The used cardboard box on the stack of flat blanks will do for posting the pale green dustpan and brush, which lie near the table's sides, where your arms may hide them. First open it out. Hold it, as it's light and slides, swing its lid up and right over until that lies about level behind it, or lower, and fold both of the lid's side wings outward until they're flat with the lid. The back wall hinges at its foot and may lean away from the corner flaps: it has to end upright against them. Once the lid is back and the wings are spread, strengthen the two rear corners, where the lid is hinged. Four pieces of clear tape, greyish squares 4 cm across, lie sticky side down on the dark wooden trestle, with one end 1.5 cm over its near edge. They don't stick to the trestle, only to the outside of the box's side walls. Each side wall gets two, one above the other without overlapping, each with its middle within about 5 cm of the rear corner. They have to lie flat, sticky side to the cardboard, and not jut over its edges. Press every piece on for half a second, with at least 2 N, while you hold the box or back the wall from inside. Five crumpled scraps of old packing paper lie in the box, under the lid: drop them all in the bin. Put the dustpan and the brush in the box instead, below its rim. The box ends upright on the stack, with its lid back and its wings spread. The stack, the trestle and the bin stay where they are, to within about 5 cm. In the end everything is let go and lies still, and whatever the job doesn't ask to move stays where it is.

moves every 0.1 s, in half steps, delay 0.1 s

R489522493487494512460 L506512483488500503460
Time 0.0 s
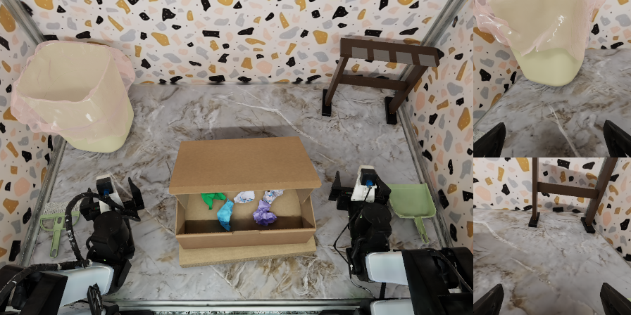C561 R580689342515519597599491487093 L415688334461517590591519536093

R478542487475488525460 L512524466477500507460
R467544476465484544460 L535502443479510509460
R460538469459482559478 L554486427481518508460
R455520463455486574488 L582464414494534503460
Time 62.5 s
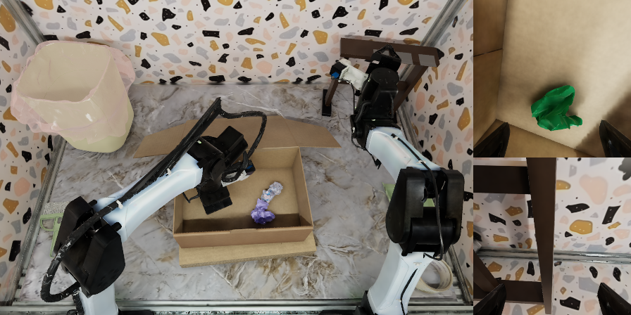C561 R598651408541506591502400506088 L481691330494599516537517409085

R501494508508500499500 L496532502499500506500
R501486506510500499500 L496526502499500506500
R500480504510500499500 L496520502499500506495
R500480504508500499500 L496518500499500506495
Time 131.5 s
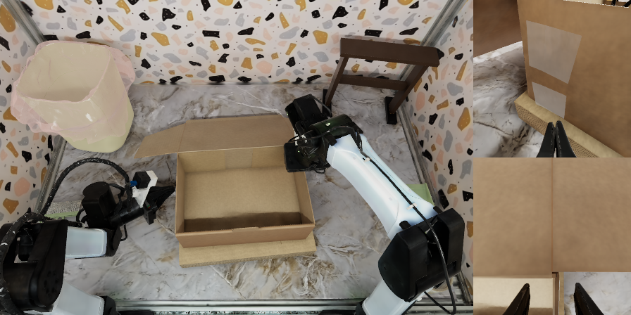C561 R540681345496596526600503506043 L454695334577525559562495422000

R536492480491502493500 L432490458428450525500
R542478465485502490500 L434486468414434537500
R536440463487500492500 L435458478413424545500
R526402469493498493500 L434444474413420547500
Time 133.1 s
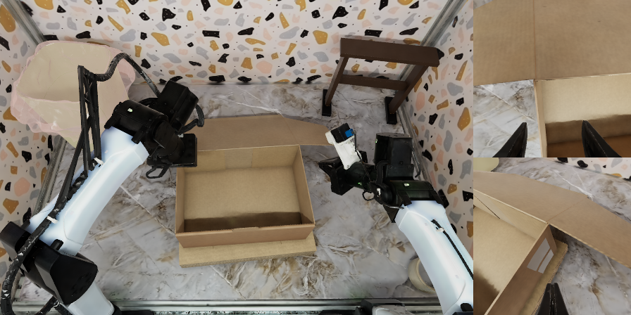C561 R552673341443559557578516561000 L467664339504596527600496499050

R487532530576444527500 L452496506500486516500
R492538521565450524500 L453496508500488516500
R496530515553460520500 L455496509500488516500
R499528508542470517500 L455496509500490516500
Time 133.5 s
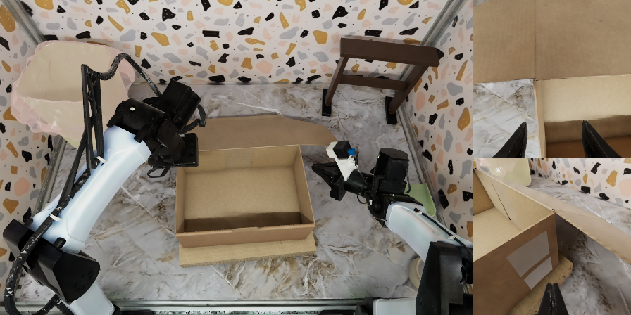C561 R550685345423534553559509580000 L467663338503597526600497501050

R502524502526480513500 L463496509502492514500
R506528497513488508500 L468500506499494510500
R508518497507494505500 L476502505499494506500
R507512495 L488502503
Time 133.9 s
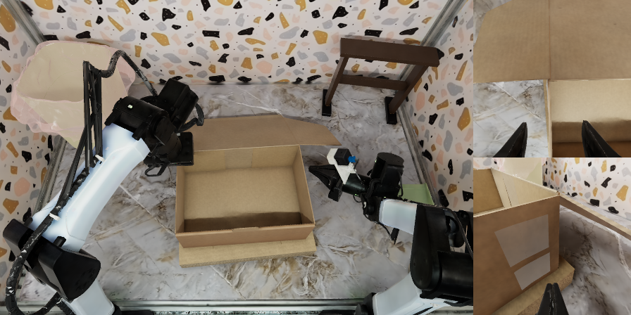C561 R550690347416524548551504586000 L463663339497597526600502504050

R507508493
R509510493
R509512493
R509514491
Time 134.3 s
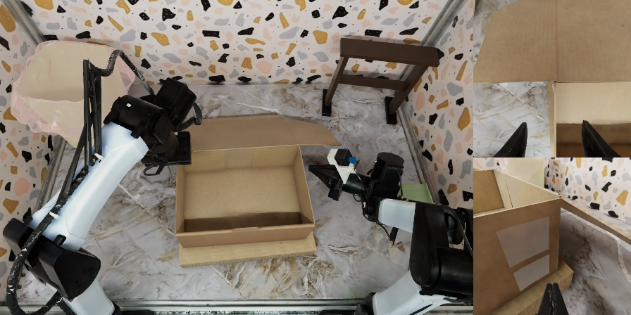C561 R550690347415522548550502587000 L462663339495597526600503505050

R507514493
R503510494
R500504498
hold
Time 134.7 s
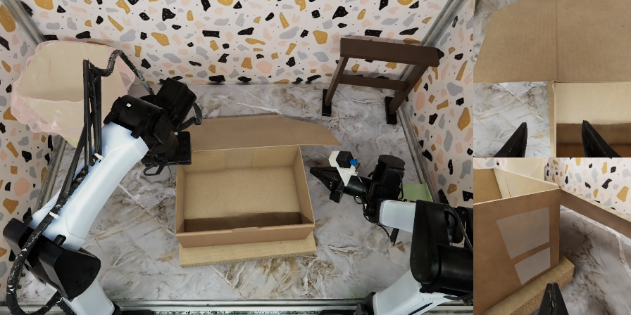C561 R551691346415522548550504587000 L462663339495597526600503505050

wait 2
L507512511506502497500
L513524523509502495500
L511552523509502495500
L508566519507502495500
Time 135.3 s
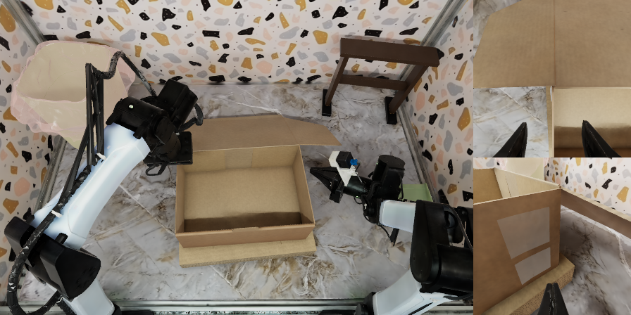C561 R551691346415522548550503587000 L462666341496596527600503505050

R487500506502502500500 L503568512507502495500
R473500509504504500500 L501556510507500495500
R465508508 L497536504507500495500
R460512505498504500500 L496522498506502497500
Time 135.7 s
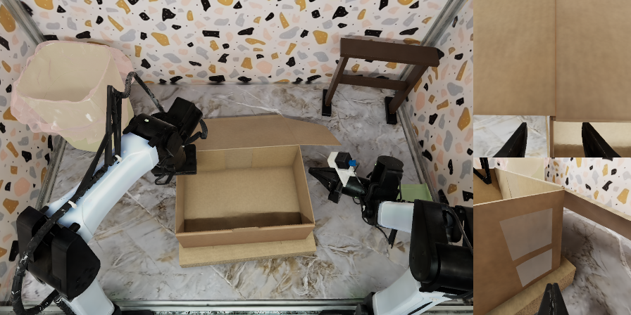C561 R549692346415521548549502587000 L462680341494597524600504505050

R475510507 L496504498506502497500
R489504507498506498500 L496494498506502497500
R497500510498506498500 L498486498506502497500
R497500508 L496486497506502497500
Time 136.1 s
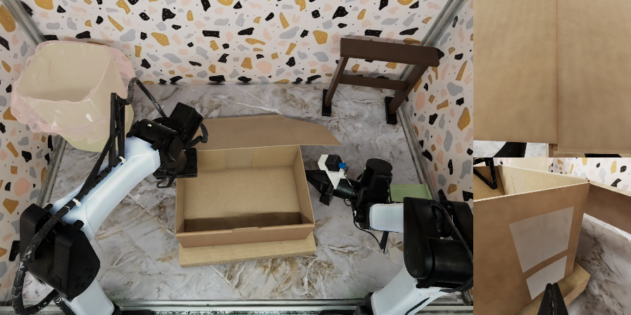C561 R544693345414521547549503587000 L462683341494597524600504506050

R495500509 L495488495
R493500507 L495488495
R495498509 L496488497
R497498508 L498494498
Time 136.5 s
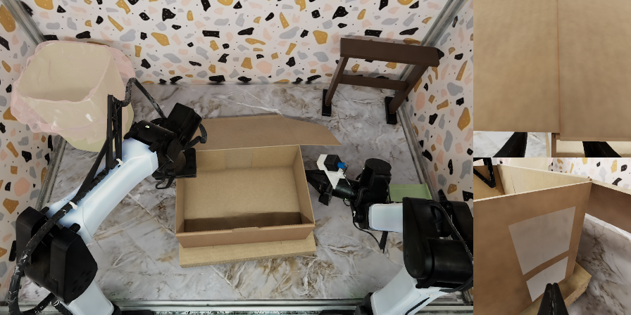C561 R544694345414522547549503587000 L462682341495597526600503505050

R493498507500506500500 L498500498500500500460
R489496505500506500500 L500504498498500500460
R482498502500506500500 L500502500498500500469
R482498502500506500500 L500502500498500500489
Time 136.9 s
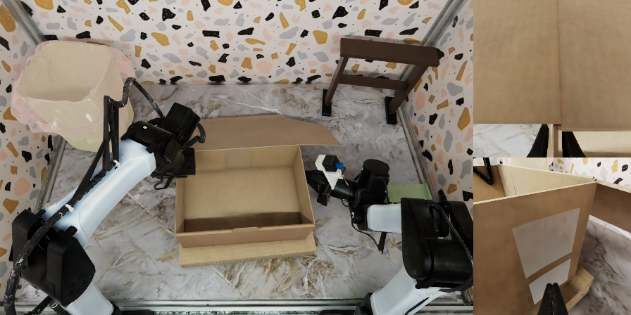C561 R542694345415522547549503587000 L461682341496596526600503505008

R480498498
R475498495498500500500 L504502500
R475498495 L504502498
R477498493 L504502500
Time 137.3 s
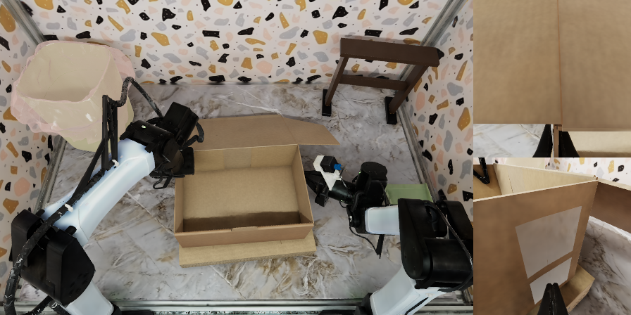C561 R542694345416522550552503586000 L461682341496596526600503505004

R479498492 L510502499
R481498492 L514502498
R481496492 L518502500
R481496492 L522502501
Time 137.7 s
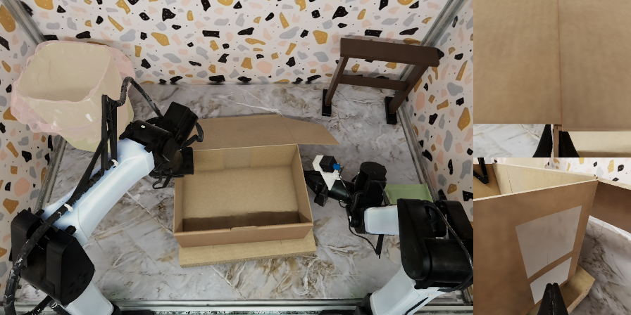C561 R541694345416522550552503585000 L461682341495596526600503506004

R481496492 L522502501
R485496492 L525506503
R487496492 L527510503
R489494491 L527510503
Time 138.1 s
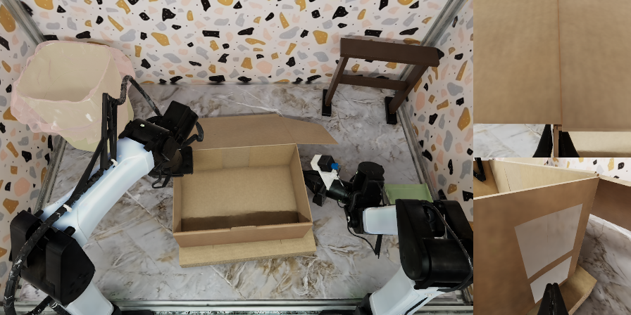C561 R541694345417523551553503585000 L460680341494596526600505506004

R489496491 L527510503
R489496491 L529510503
R491494491 L527510505
R491496491 L527510505
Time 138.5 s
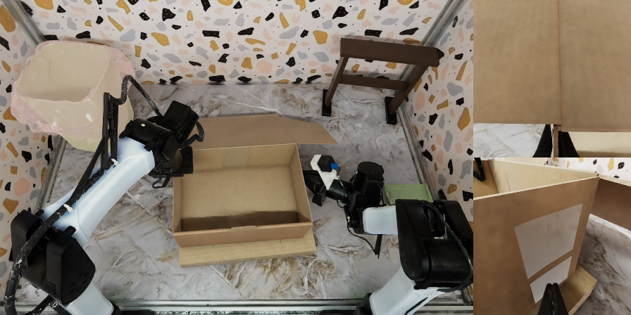C561 R541694345417523551553504585000 L460680340493596526600506507004

R491494491 L527512505
R489494491 L527512505
R489496491 L527512505
R491496491 L527512505
R491494491 L527512505
R500498486500492500500 L511512505501504494497
R514500482498488500500 L494510503501506494497
R528504479496486500500 L482512502501504494497
R544506477494486503500 L471510497
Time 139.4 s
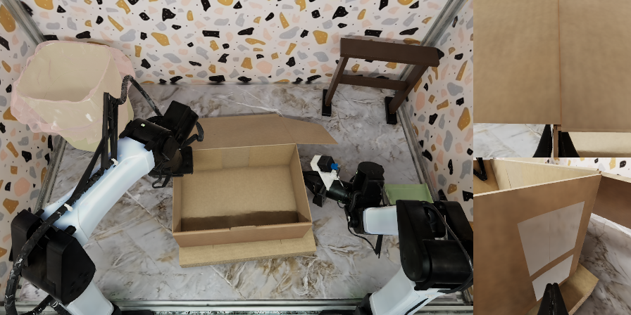C561 R541695344416524549551505586000 L460681341494596526600505506004

R566494464492490503500 L477502497500502498540
R583480450490494503500 L481502496500502500540
R599438432493500505500 L481500496500500502529
R603408417493502507500 L481500496500500502505
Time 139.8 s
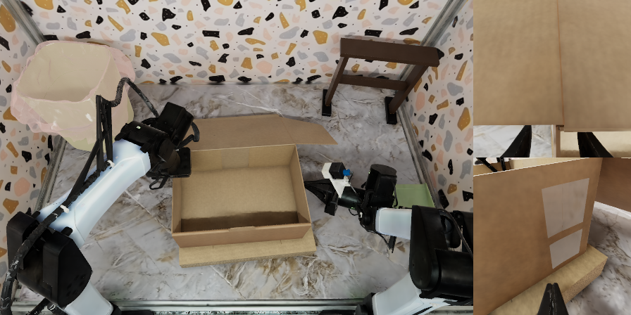C561 R548694336412524541545512589000 L459682340497597526600502505043

R606402423488508497500 L478484485495498505500
R606410429479514490500 L472470471489498507500
R620446441459530479540 L474432467491500507500
R633470450448542466540 L480396470495500505500
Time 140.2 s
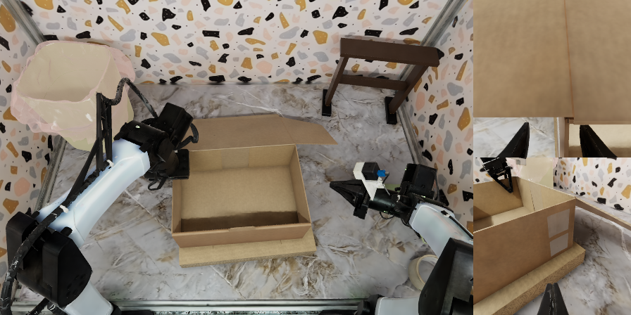C561 R562681331414526545549510587007 L458681338495597523600504505046

R635498448434550458528 L479390480500502500500
R622530443424552457500 L474400483502504500500
R622544441418556457500 L443450475500506500500
R632540444418560457500 L416482470500508500500
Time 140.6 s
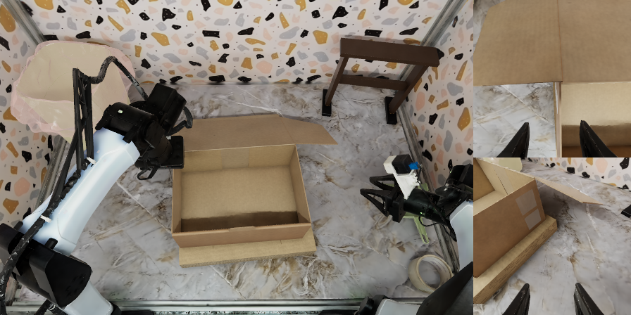C561 R581677327433552554570517570042 L457666339497597526600502503046

R640530445422562455500 L376514455498508500500
R642526443422564453500 L357532451498510500500
R640526439422564455500 L347542450498510500500
R639528437422564457500 L347544454498512502500
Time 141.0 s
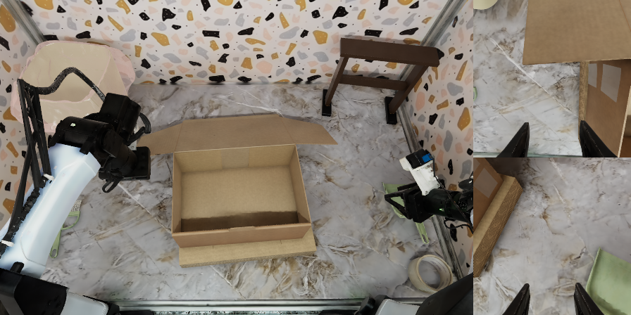C561 R598679322461579547588518543042 L436668330497598521600502505046

R632526440429560460500 L350546456500514502500
R622522443437556463500 L350548456500516502500
R605514449448546468500 L349548454498514502500
R591510455456538473500 L349546454498514502500
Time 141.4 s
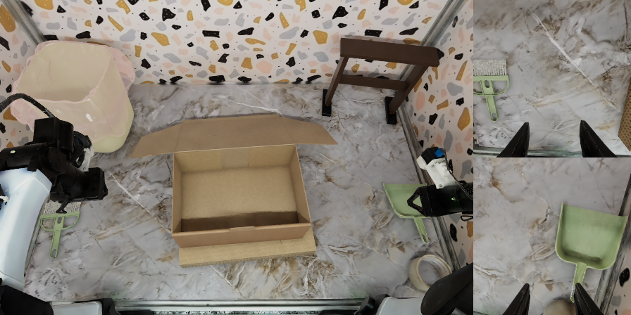C561 R612681319485595528598510517042 L409677321497598517600502508046

R572506465468528482500 L362544456498510502500
R557504471476520487500 L374546457496508502500
R543500473483514490500 L401546466494508501500
R537500473487512493500 L418542470494506499500
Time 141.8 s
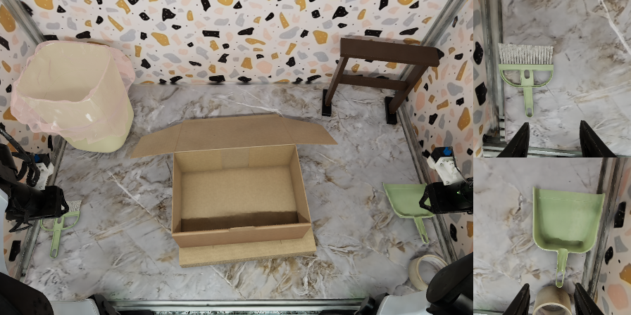C561 R619682318495598518600504506042 L386683312496599515599503511046

R533498474489510493500 L445530478496504497500
R531498476489510495500 L462522484498500496500
R532498478489508495500 L481512492
R532498478489508495500 L492506499
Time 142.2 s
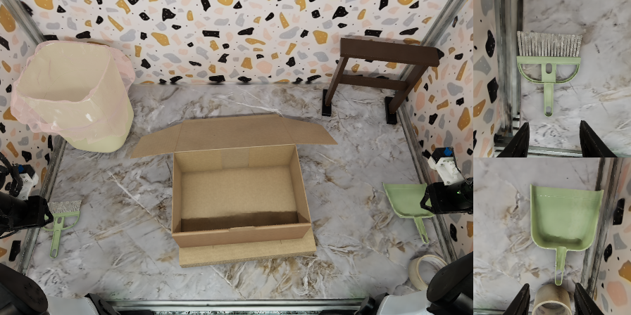C561 R620682317496599516600504505042 L377687308496599512599502511046

R526500481491506495500 L496504500
R516502484494504497500 L498504500
R507500491 L498504500
L498504498
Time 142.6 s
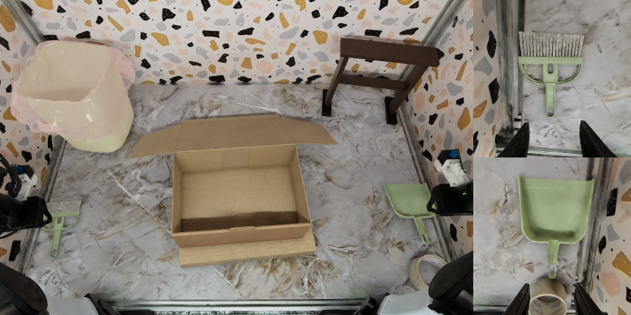C561 R623682315498599513600502502042 L376687308497599512599502511046

L498504498
hold
hold
hold
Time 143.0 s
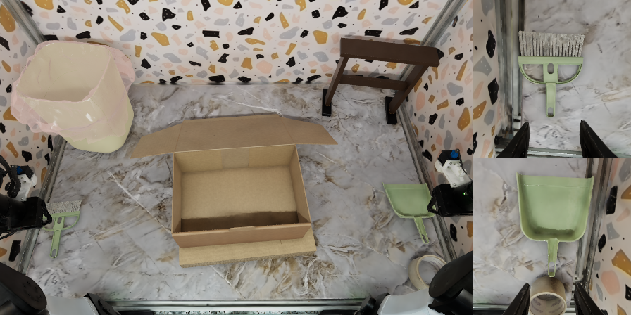C561 R623682314498599512600501501042 L376688308497599512599501511046

hold
R506516501498502496500 L492516499496500502500
R512534501495506493500 L486532498493500505500
R512570497487508493500 L483566494484502504500
R509602493479510494500 L482594486476502503500
R503612494482508498500 L488600485478502503500
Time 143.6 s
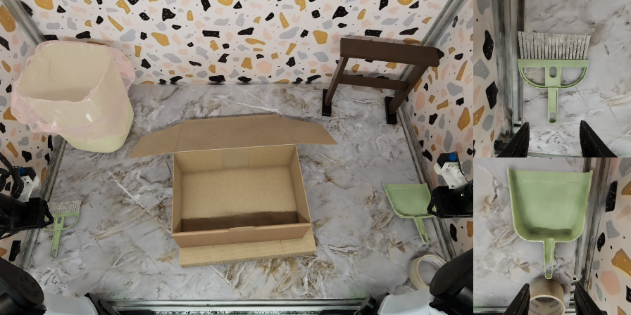C561 R625687314500600508600500499042 L375694309498600509599501510046

R500604498488504497500 L491592489486502504500
R496578502496502497500 L495566493493502505500
R496560502500502498500 L497550494497500504500
R494544499500500500500 L499536492494500503500
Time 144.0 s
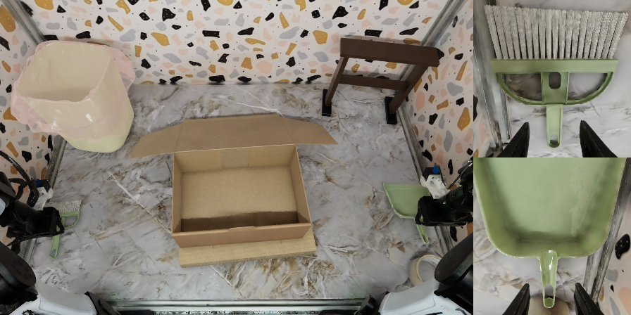C561 R625702312499600500600501497042 L375708307500600502600500509046

R489538493498500500500 L505530487492500501500
R489528493 L505520487492500501500
R491520495 L505514487494500501500
R492514497 L505508487494500501500
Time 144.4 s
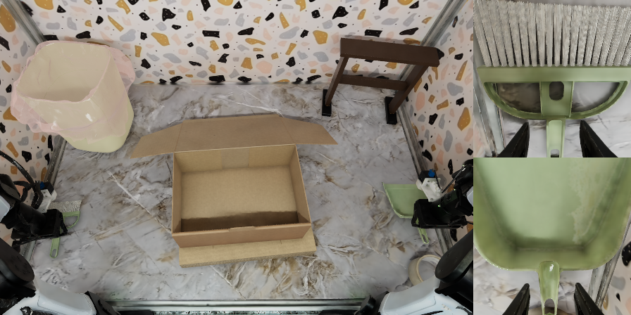C561 R624706312499600500600501497042 L374711307500600501600500510046

R491514495 L505506487494500501500
R491514493 L505506487494500501500
R491514493 L505506487494500501500
R491510495496500502460 L505506487494500501460
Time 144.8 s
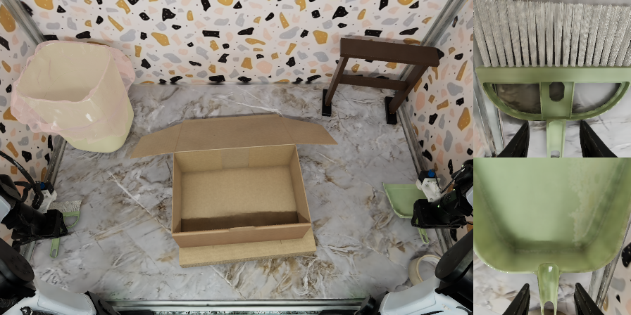C561 R624706312500600500600500497042 L375712307500600501600500510046

R494506497498500502460 L503502492496500500460
R496504498498502500480 L502500496498500500475
R498502498498502500483 L502500498498500500484
R498502498498500500483 L502500500500500500484
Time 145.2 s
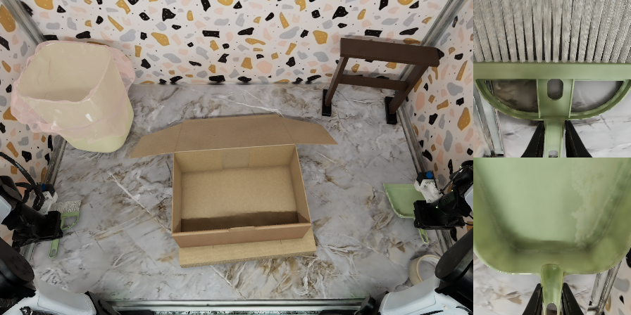C561 R624707312499600499600501497018 L375712306500600500600500509018

R498502498498500500483 L500500500500500500484
R498502498
R498502498
hold
R498502498
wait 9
R493494495498500504490 L509484491496500497490
R491484489495500505490 L518466482491500493490
R488466485493500507490 L526428481491502491490
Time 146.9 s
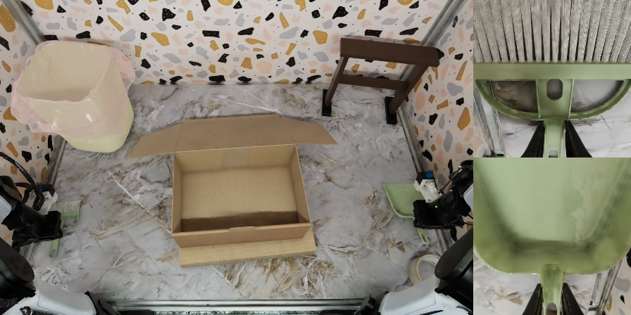C561 R624707312499600499600501497018 L375712305500600499600500509018

R486446482493500507490 L530390482493504493490
R484420488497496504490 L553360502506516499490
R484398498502492500490 L579350517517526504490
R474380515511482495490 L615364518521536504490
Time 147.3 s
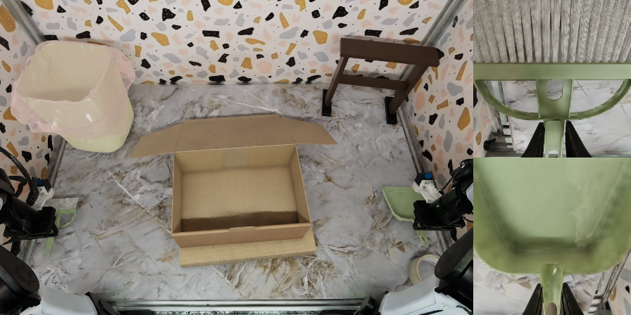C561 R621703309495600493600505498018 L379698305500600498600500505018

R460370523519474492490 L633380518522540501490
R439376526523464491490 L639390519522540501490
R425386527525458491490 L638392522522538501490
R415396526525454493490 L638394526524538501490
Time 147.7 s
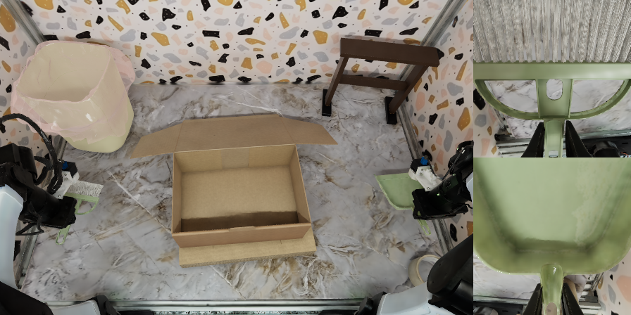C561 R614689313498600497599502512018 L399681308497600508598505479018

R413400529527454493490 L638396528524538501490
R413400531528454495490 L646410527524538499490
R413398533530454494490 L650422526522538497490
R417400532530456494490 L656442526518538496490
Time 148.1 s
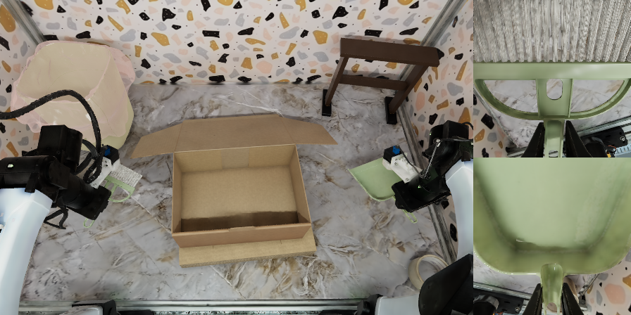C561 R599679317501600504593498537018 L424668314500598520588510453018

R419402528530458494490 L658454527513538494490
R426408525528462497490 L661472529507538493490
R434412524528466497490 L660480527505538493490
R444418521526470499490 L648482524505534493490
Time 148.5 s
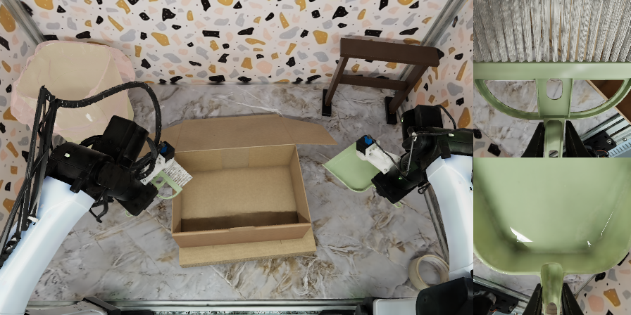C561 R585670322501599511581492558018 L451663316507597522572510431018

R452422520526474499490 L636478524507532491490
R462430517524478499490 L612478523507524491490
R468438516522482499490 L595476523507520489490
R478446515520488500490 L571478520507514491490
